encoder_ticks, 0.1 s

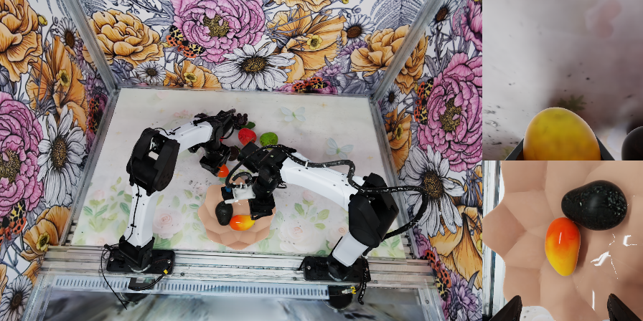R joints 50 94 72 -63 -17 -48, 154 -33 123, -18 25 -95, 97 18 -14, 73. L joints -29 123 90 -56 9 -91, 338 88 24, -8 -14 -99, 88 -47 -1, 50. Camera -193 10 982, 51 0 -86, 4 -100 2
2621,3122,2868,1328,1860,1505,73,1720,3451,3067,1409,2151,1011,50

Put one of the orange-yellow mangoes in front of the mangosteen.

2629,3148,2879,1325,1864,1493,73,1720,3452,3067,1409,2151,1011,71
